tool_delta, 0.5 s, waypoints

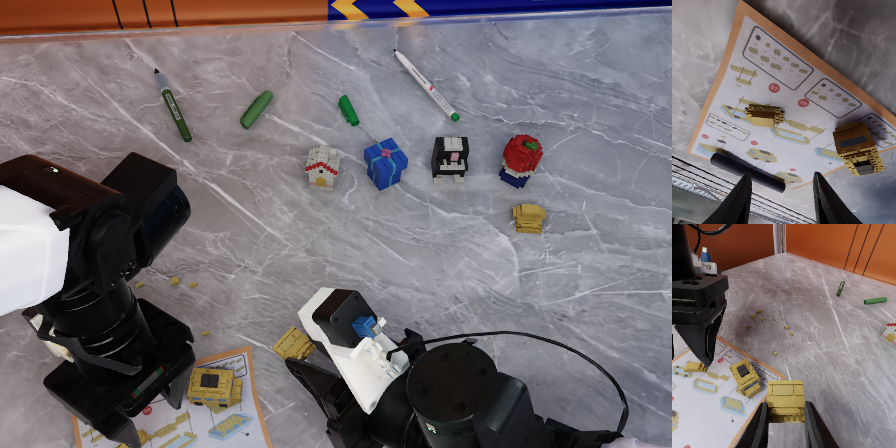R -9 604 256, -72 37 59, 64 0 77, 26. L -146 638 215, 14 96 -24, 61 10 78, 45. Camera 703, 2 84 54, 100 -2 0

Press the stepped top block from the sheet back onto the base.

R485501499500494500474 L521489511491503506501
